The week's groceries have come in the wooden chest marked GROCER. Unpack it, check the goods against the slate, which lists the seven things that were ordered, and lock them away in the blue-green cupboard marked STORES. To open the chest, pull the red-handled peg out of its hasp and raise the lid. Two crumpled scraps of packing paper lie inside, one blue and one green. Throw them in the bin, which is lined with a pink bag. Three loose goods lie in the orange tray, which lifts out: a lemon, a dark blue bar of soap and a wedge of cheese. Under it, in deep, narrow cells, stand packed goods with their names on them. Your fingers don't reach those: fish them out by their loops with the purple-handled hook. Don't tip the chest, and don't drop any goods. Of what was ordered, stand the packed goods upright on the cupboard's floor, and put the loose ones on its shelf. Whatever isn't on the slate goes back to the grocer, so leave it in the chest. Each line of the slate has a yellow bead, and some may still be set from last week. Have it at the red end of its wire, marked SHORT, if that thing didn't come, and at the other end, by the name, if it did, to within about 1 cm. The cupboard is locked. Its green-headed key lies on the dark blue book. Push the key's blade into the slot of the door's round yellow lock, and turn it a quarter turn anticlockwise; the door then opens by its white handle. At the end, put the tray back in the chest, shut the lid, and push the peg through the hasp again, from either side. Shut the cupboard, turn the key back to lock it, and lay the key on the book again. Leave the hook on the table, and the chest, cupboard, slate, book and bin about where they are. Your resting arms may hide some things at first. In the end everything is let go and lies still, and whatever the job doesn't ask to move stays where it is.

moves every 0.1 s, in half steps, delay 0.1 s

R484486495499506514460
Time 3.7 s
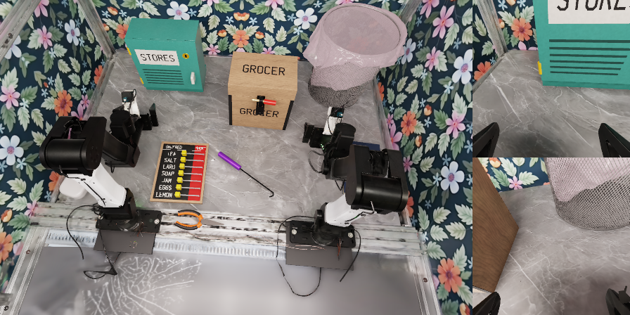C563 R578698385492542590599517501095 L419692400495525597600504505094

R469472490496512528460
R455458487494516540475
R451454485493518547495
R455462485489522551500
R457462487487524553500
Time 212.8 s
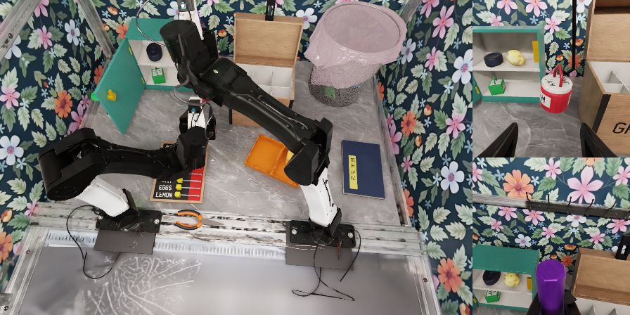C563 R480610399498514599600492503018 L477667378499509600600502500059

R493470482507504514490
R495468482507504514490
R499470484507504512490
R501468486507502512490
R505466488507502512490
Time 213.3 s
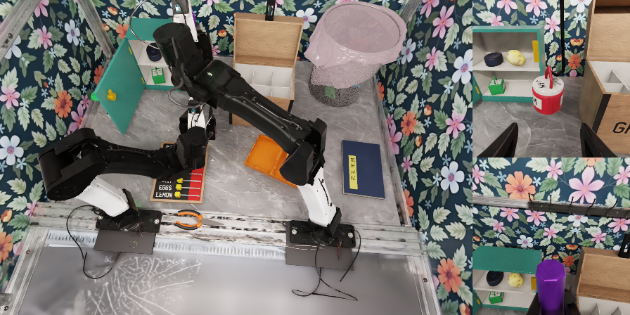C563 R478611399499514599600492502018 L477667378499509600600502500059

R505464490507502512490
R505466488507502512490
R505466490507502512490
R505468490505502512490
R506472492505502510490
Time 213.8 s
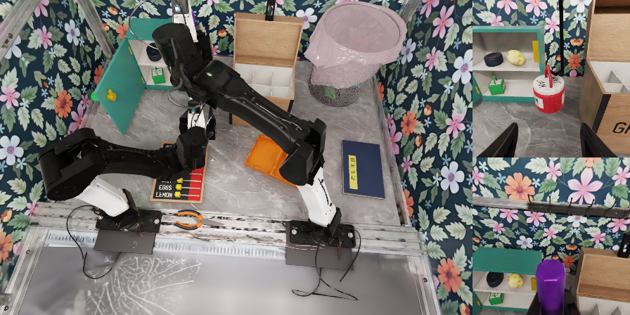C563 R478609398499512599600495502018 L477667378499509600600502500059

R506480494502500506490
hold
hold
hold
hold
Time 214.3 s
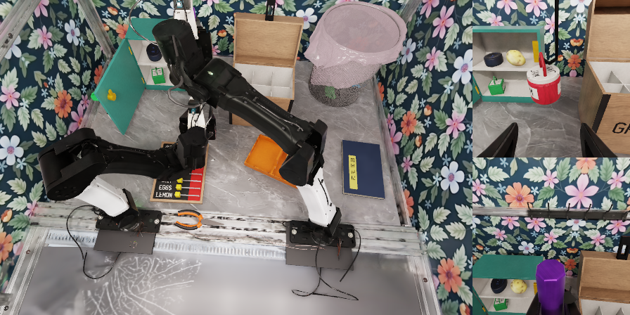C563 R479607397500511599600498501018 L477667378500509600600502500059

hold
hold
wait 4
R502496500
R502494500
R502494500
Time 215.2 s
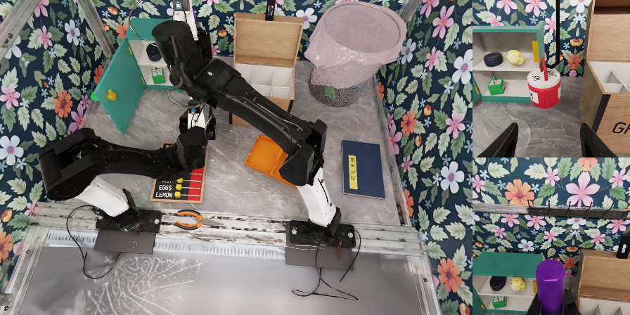C563 R478608397499511599600497501018 L477667378500509600600502500059

R502494500
R504494500
R504494500
R504494500
R502496500
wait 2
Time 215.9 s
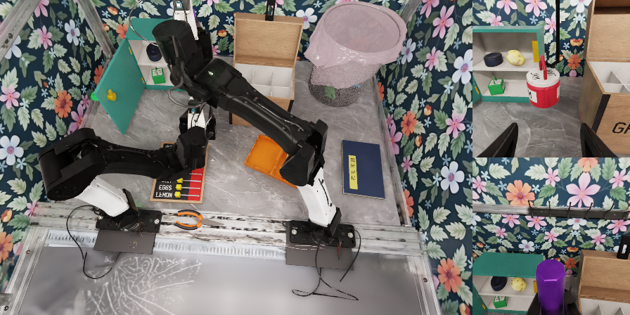C563 R479607397499511599600497502018 L477667378500509600600502500059

hold
L495496512500500500531
L491490525500498500531
L488488537500500500517
L489486547
L497486550
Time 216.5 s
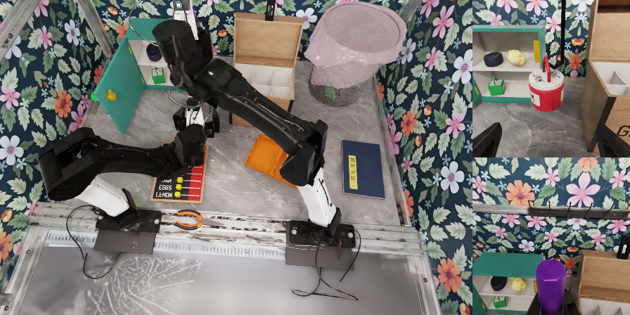C563 R479607397499511599600497502018 L475667382499510600600502501089

L507486552
L512490537
L512492535
L510490535
L506488540
